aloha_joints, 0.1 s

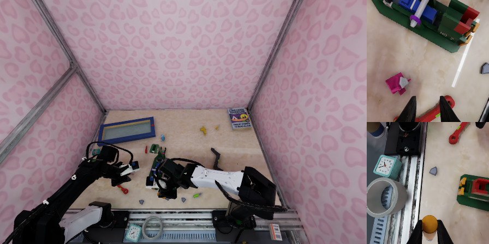R joints 63 85 52 -26 -25 -20, 93 42 106, -19 60 -78, 98 7 -18, 19. L joints -8 61 37 -53 18 61, 182 226 82, 14 -34 -93, -94 -33 -3, 31. Camera -114 -80 884, 64 1 -77, 0 -100 -2
[-0.137, 1.064, 0.643, -0.926, 0.313, 1.071, 0.33, 1.107, 1.492, 0.902, -0.451, -0.443, -0.356, 0.20]

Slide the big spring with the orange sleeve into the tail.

[-0.136, 1.066, 0.638, -0.925, 0.309, 1.070, 0.34, 1.165, 1.467, 0.851, -0.356, -0.332, -0.537, 0.00]
